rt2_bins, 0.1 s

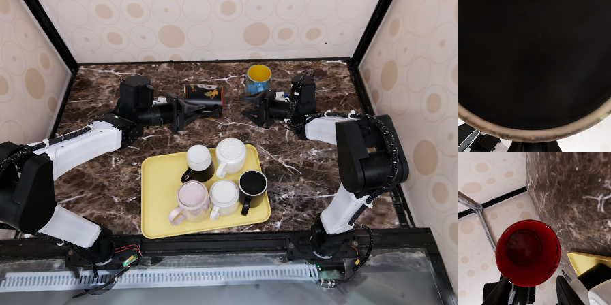R 386 -103 156, 41 87 -26, -41 -7 -91, 46. L 338 27 198, 36 -87 -33, 54 -10 84, 15. Camera -167 -45 821, 51 -1 -86, -3 -100 -1

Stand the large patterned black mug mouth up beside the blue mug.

0 128 128 128 128 128 128 129 128 128 127 128 129 129 255
